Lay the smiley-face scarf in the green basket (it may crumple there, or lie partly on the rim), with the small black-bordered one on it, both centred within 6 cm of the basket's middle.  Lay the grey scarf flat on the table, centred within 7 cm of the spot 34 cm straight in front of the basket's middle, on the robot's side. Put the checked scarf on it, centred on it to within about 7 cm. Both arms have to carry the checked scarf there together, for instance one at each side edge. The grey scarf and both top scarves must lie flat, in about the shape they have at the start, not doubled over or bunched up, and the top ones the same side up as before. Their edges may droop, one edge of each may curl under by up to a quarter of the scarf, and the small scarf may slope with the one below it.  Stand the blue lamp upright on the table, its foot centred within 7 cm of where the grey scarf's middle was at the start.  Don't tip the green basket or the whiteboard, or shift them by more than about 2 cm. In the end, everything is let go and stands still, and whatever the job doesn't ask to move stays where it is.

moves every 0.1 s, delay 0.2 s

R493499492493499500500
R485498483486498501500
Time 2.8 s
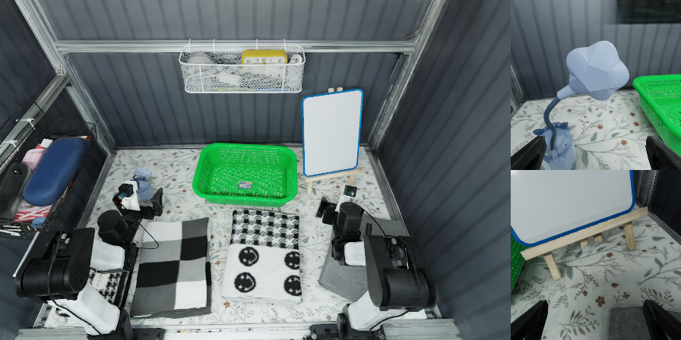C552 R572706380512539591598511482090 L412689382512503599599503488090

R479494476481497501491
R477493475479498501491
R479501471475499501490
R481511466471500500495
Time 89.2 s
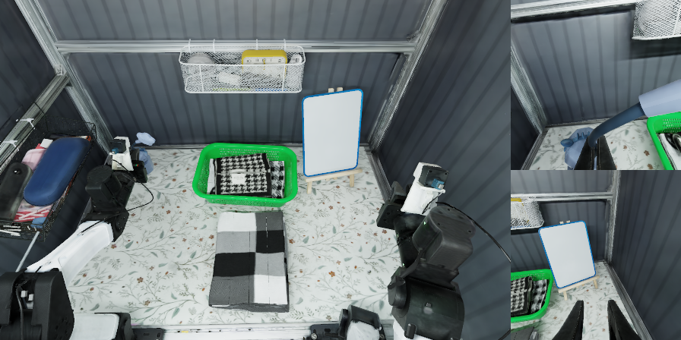C552 R578620334522517596597500478021 L414655391501506600599511498001

L538485484498510500499
L541485483499511500499
L529488486499508500499
L530491487499508500499
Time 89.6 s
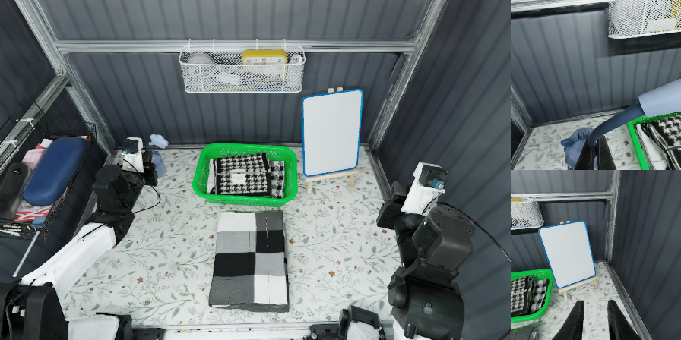C552 R578620334522517596597500478021 L427653388512509599599511487001

L532494486499509500499
L539494483499511500499
L532493485500509500499
L531494485500509500499
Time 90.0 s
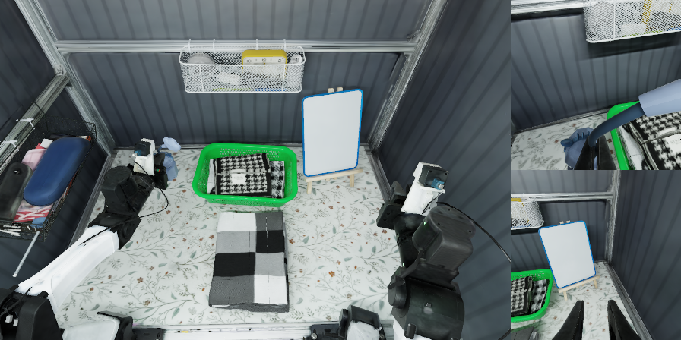C552 R578620334522517596597500478021 L438652384521510597597511478001

L533497485499510500499
L539498483499511500499
L531498485499509500499
L530499486499509500499
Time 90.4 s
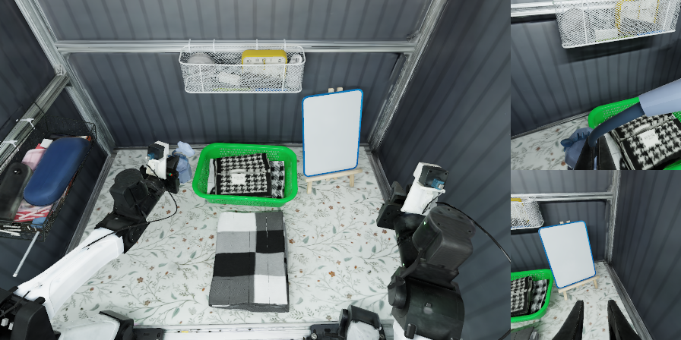C552 R578620334522517596597500478021 L449651380532509594594511467001

L532499485499509500499
L539499483499511500499
L532499487499509500499
L531500489499509500499
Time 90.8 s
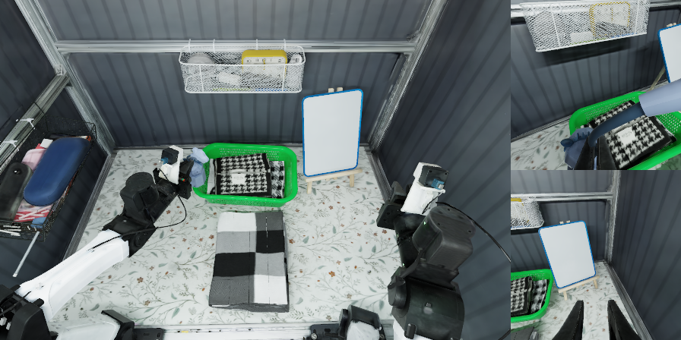C552 R578620334522517596597500478021 L460651376542509590590511457001

L534501490499509500499
L542501487500512500499
L534498489500510499499
L532496490501508499499
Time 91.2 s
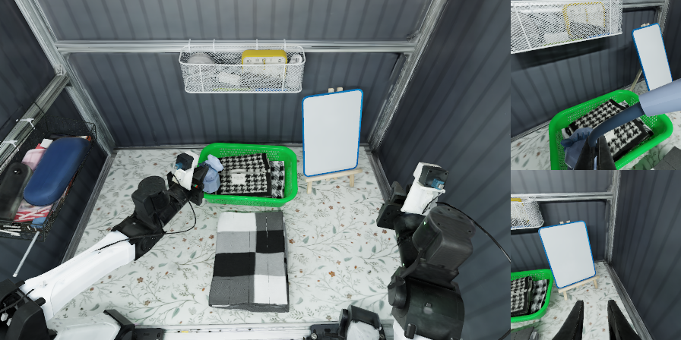C552 R578620334522517596597500478021 L471653371551511585585511448001

L535494489502508498499
L542494487502509498499
L534494490502508498499
L532495491501507498499
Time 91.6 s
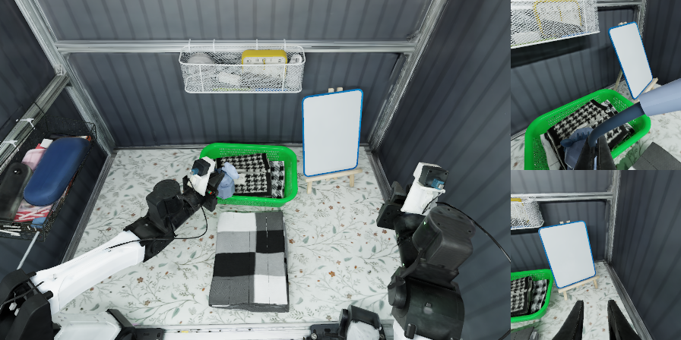C552 R578620334522517596597500478022 L483655367560512579579511439001

L533494491502507498499
L540495488502508498499
L534496489501507498499
L532497490501506498499
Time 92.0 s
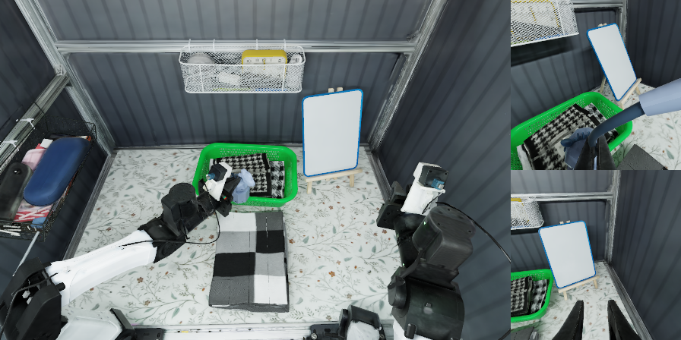C552 R578620334522517596597500478022 L494656364566511574574511433001

L534496491501506498499
L541497489501508498499
L533497490501506498499
L532498489501507498499
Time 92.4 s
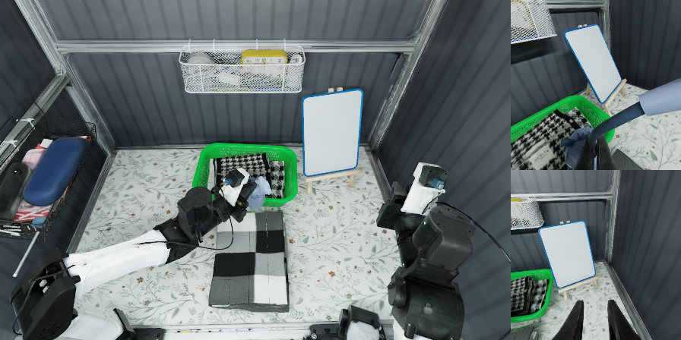C552 R578620334522517596597500478022 L505658360571512569568511428001

L534497489501507498499
L542497488501509498499
L534497489501507498499
L533500488501507498499
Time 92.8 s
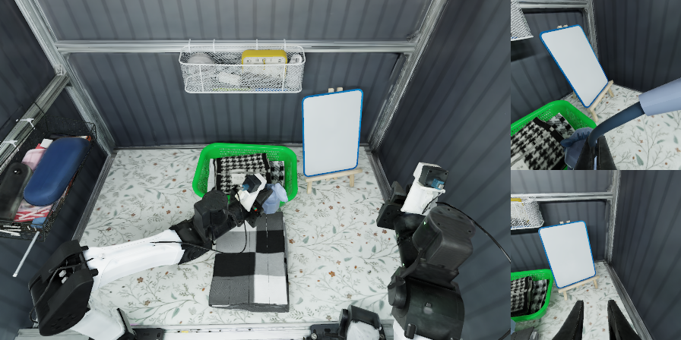C552 R578620334522517596597500478022 L516659357576511564563511423001

L535501488500508498499
L543501486500510498499
L534500487500508498499
L534502486500508498499
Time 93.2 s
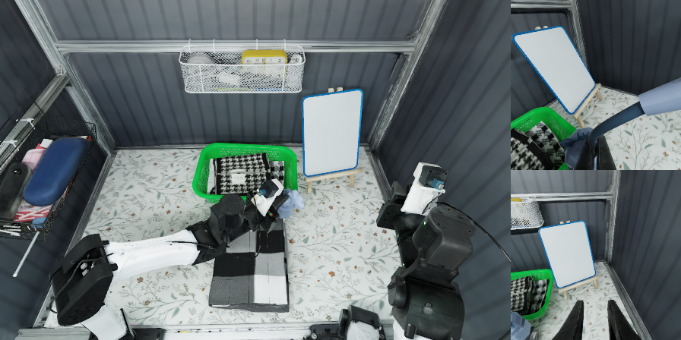C552 R578620334522517596597500478022 L527661353580511558557511419001

L536504485500508498499
L544505485500509498499
L534504486500508499499
L533507486500508499499
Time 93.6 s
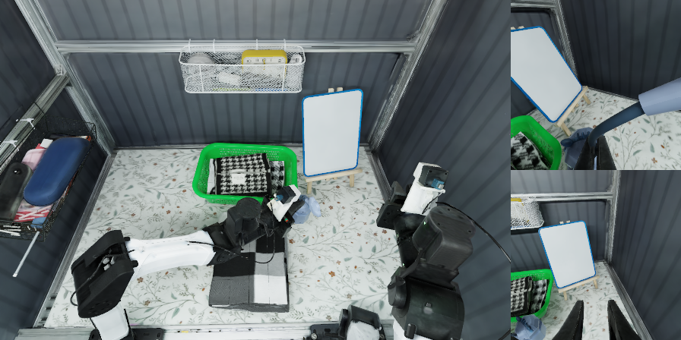C552 R578620334522517596597500478022 L537664350584511553552511415001

L534507486500507499499
L542509485500507498499
L534508485500506499499
L533511485500506499499
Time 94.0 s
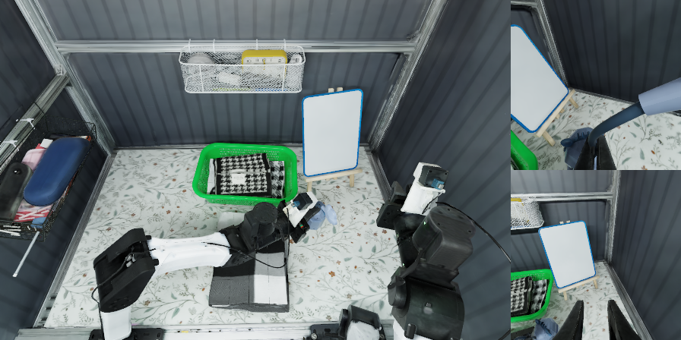C552 R578620334522517596597500478022 L548667347587511548547511412001

L533511487500505499499
L540511487500506498499
L532510487500505499499
L532513486499505500499
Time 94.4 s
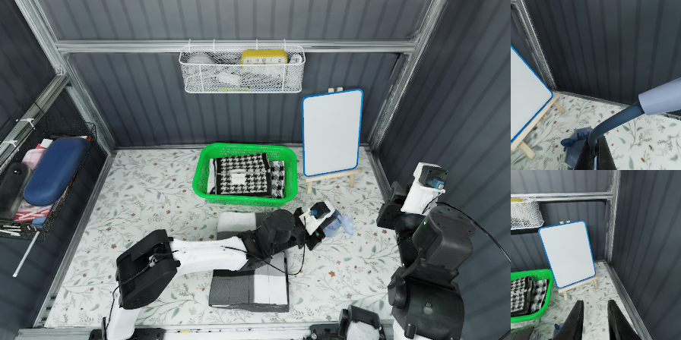C552 R578620334522517596597500478022 L559671343590510543542511410001

L533513486499505500499
L539514486499506499499
L530515487499505500499
L530522486498506502499
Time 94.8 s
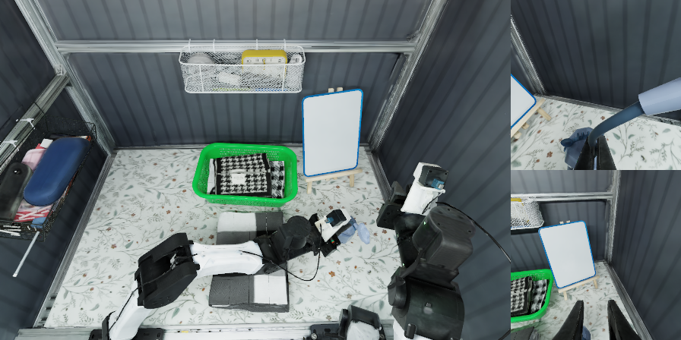C552 R578620334522517596597500478022 L568674340591509540539511409001

L532524485498506502499
L539524485499507502499
L530522485498507503499
L523529485498506504499
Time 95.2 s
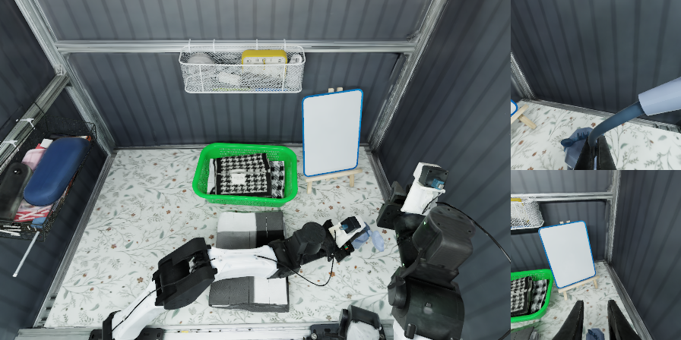C552 R578620334522517596597500478022 L579679337593506536535511407001

L517533488498504504499
L515537492498503503499
L512541492498503502499
L508536493499502501499
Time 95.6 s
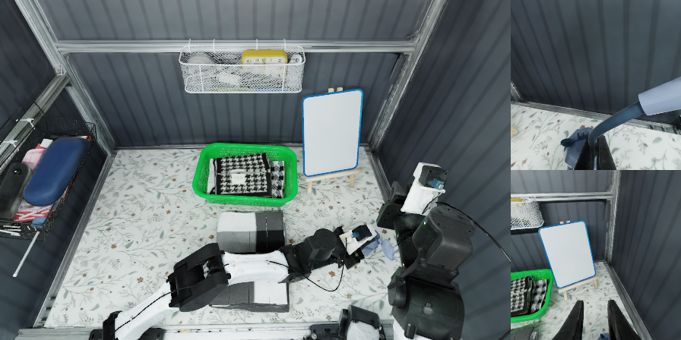C552 R578620334522517596597500478022 L585687334594509533532511406001

L506527494
L504512495
L503510495
L503510495
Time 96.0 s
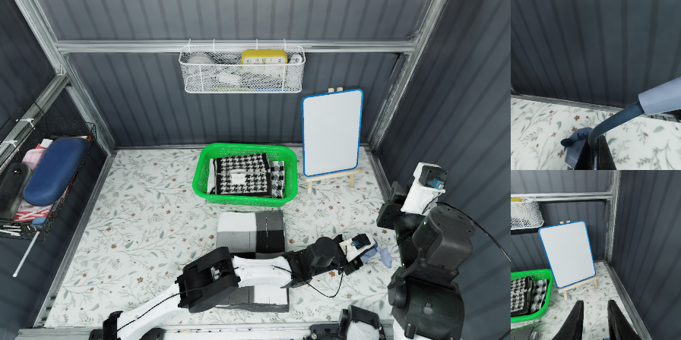C552 R578620334522517596597500478022 L586695333594509533531511406001

L503510495
L503510495499502502531
L502510495499502502531
L502510496498502503521
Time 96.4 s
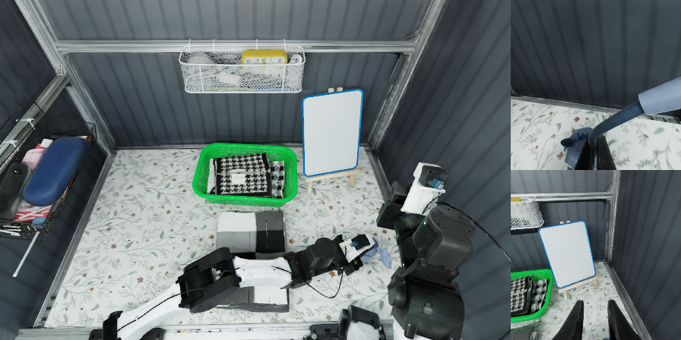C552 R578620334522517596597500478022 L586695333594508533532511406010

L501513497498502504500
L500514498498501504500
L499513499498500504500
L490508497498500503500
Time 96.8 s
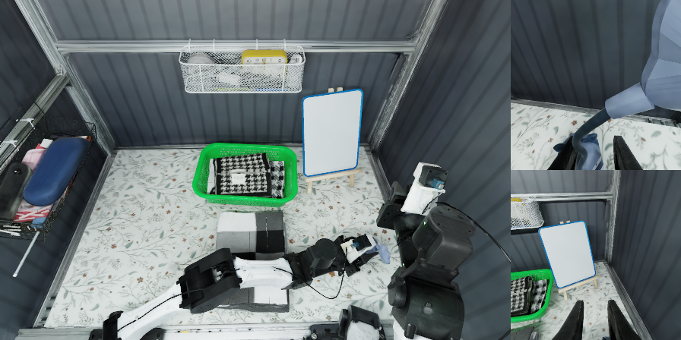C552 R578620334522517596597500478022 L587695332595507531530511405031

L480504494499500503500
L473499492
L474478493
L480451495503500491500
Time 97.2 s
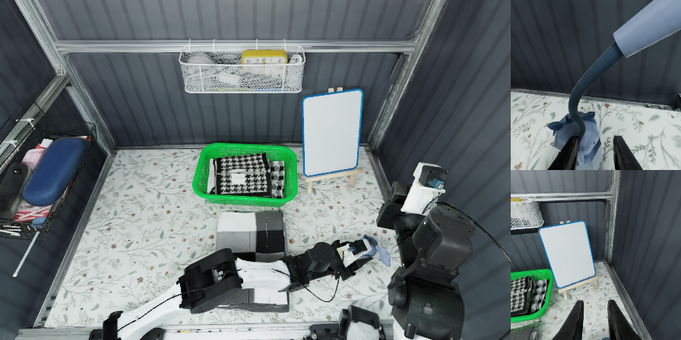C552 R578620334522517596597500478022 L582708330594518530529510405031

L485441497504500488500
L487446498504500489500
L488457498503499492500
L488466498502499494500
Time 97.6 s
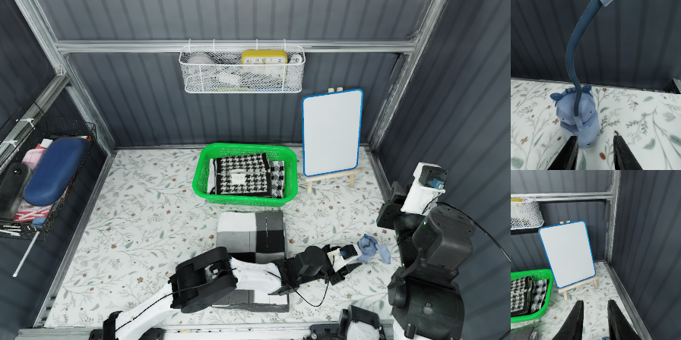C552 R578620334522517596597500478022 L577703329594516530529510405031

L488469498502499494500
L488467498502499494500
L490465499503499493500
L492464500503499493500
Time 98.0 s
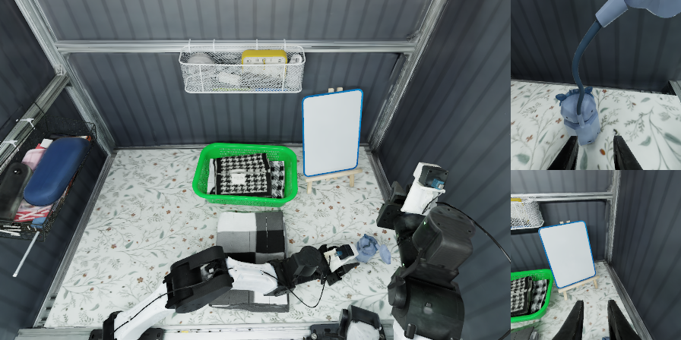C552 R578620334522517596597500478022 L574703328594517530529510405031

L495464500503499493500
L495467500503499494500
L495468500502499494500
L495468500502499494500
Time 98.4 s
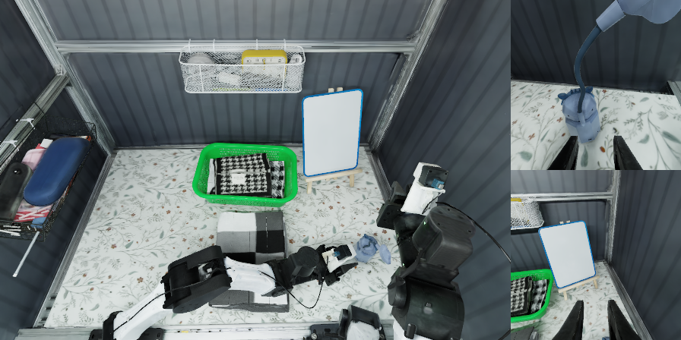C552 R578620334522517596597500478022 L574702327594516530529510405031

L497470501502499494500
L499477502502499495500
L499492501
L499504501
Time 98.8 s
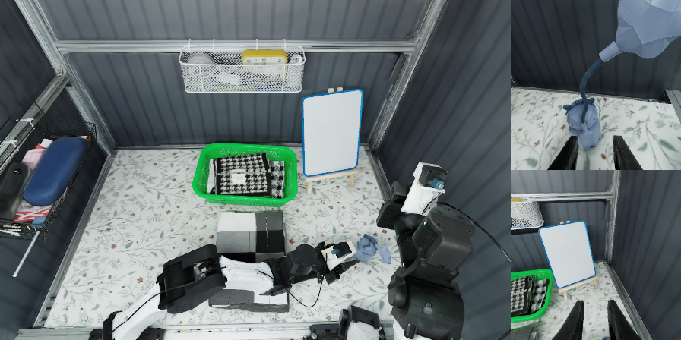C552 R578620334522517596597500478022 L573694327595511530529510405031

L499509501
L500508501
L500507501
L500507500
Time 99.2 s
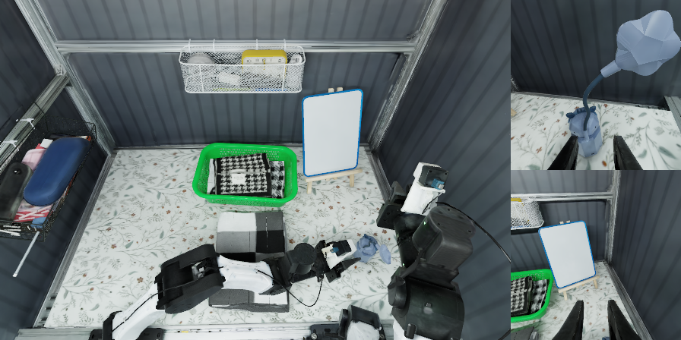C552 R578620334522517596597500478022 L573692327595508530530510405031

L500507501
L500507500
L500506500
L500506500
L500506500
L500506500
L500506500
L500505500
L500505500
L500504500
L500504500
L500504500
L500504500
L500504500
L500503500
L500502500
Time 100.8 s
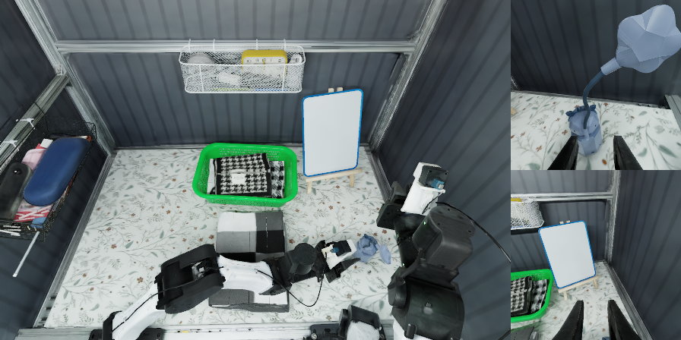C552 R578620334522517596597500478022 L573693327595509531530510405031

hold
hold
hold
hold
